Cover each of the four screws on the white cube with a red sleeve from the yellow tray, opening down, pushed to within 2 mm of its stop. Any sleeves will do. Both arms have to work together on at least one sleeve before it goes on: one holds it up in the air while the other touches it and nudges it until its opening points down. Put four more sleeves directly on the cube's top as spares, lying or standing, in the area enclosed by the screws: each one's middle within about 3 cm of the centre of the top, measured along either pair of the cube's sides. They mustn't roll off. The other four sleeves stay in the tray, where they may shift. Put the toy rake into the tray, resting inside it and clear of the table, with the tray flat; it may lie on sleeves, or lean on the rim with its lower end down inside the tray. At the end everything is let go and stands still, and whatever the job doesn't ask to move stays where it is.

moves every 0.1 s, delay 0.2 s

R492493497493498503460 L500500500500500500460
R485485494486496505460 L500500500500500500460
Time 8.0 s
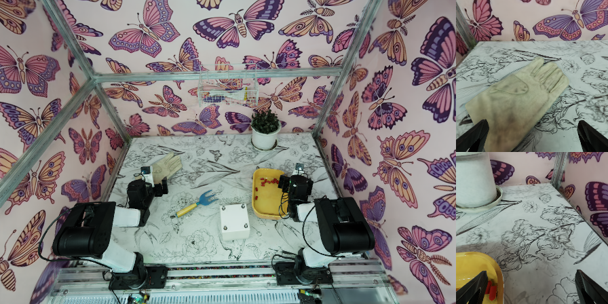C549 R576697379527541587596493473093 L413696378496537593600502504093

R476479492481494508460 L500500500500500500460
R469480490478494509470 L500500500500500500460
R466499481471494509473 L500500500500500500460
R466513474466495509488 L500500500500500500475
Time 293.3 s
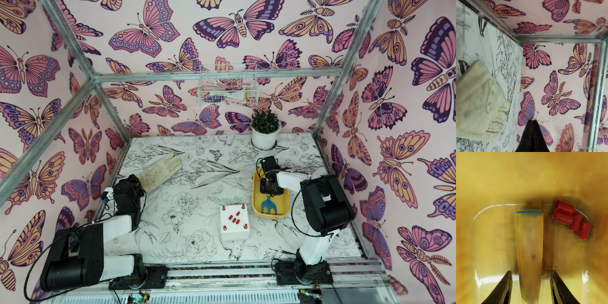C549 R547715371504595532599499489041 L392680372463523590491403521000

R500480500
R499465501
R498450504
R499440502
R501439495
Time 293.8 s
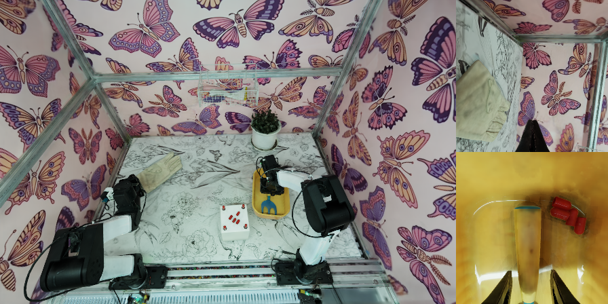C549 R547709371505595531599499489041 L392680372463523590491403521000

R504447480499500500513
R506453469498500500513
R507465466497500500512
R506473469498501500506
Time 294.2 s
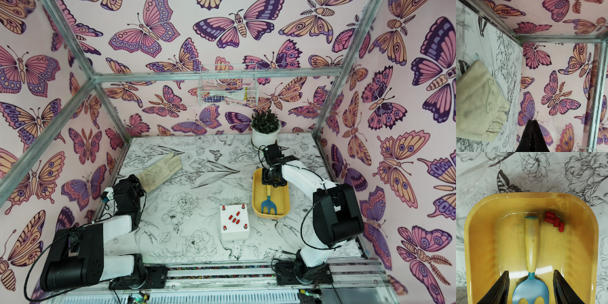C549 R547693369504594534599500489054 L392680372463523590491403521000

R504484480
R502491487
R501496492
R500496495
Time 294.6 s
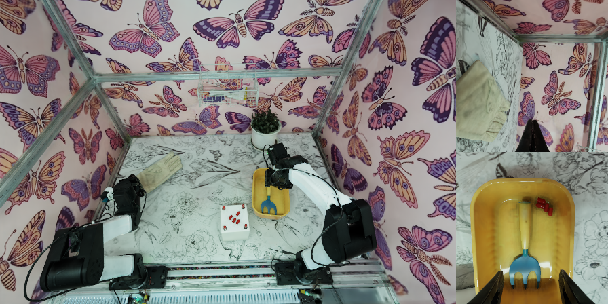C549 R549687364504594533599499489059 L392680372463523590491403521000

R499496496
R499495496
R499495497
R499496498
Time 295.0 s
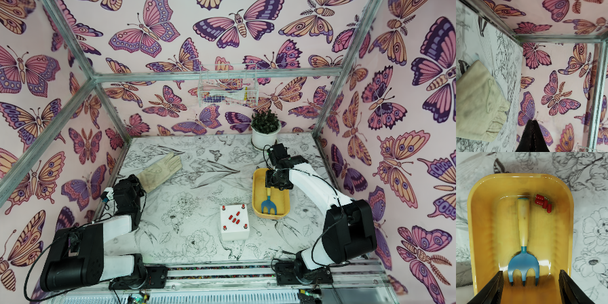C549 R550687362505595531599499489059 L392680372463523590491403521000

R498497500
R498498500
R499499501
hold
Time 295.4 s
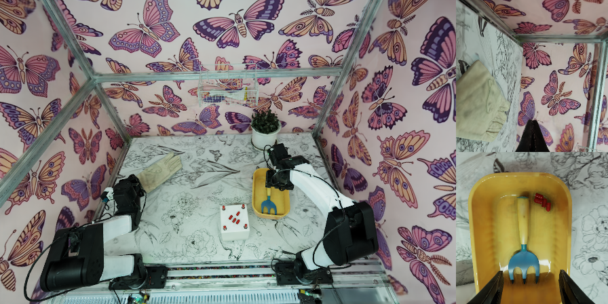C549 R549686362505595532599499488059 L392680372463523590491403521000

hold
hold
hold
hold
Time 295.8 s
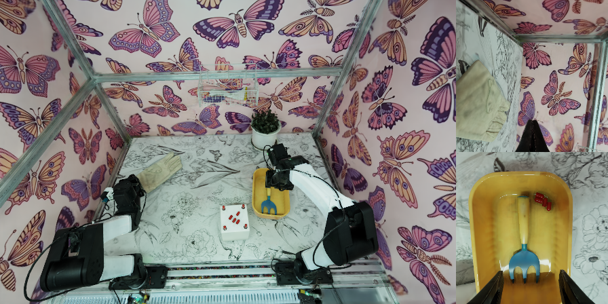C549 R549686362505595532599499488059 L392680372463523590491403521000

hold
hold
hold
hold
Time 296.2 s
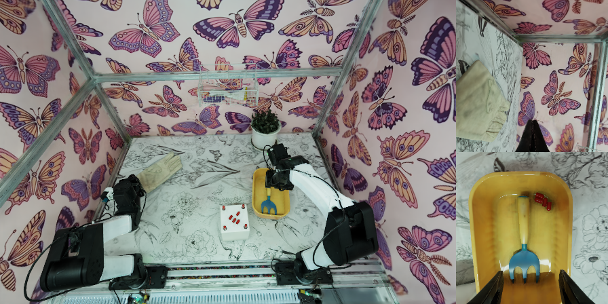C549 R549686362505595532599499488059 L392680372463523590491403521000

hold
hold
hold
hold
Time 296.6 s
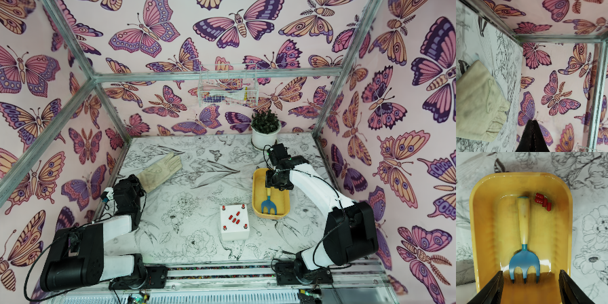C549 R549686362504595532599499488059 L392680372463523590491403521000

done
